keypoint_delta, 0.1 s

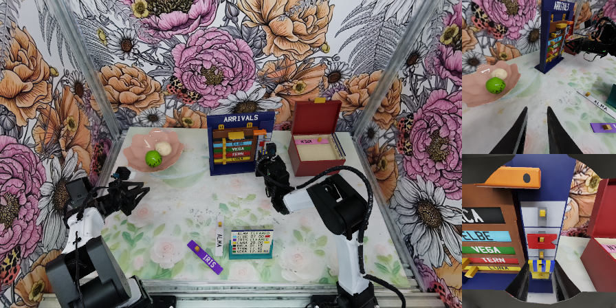R 146 760 652, -13 10 99, 99 -2 13, 35. L -274 710 455, 62 35 71, 75 0 -66, 26. Camera 887, 1 76 65, 100 -2 0

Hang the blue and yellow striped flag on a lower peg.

R500498503504492500495493499 L500500500503500497497499503
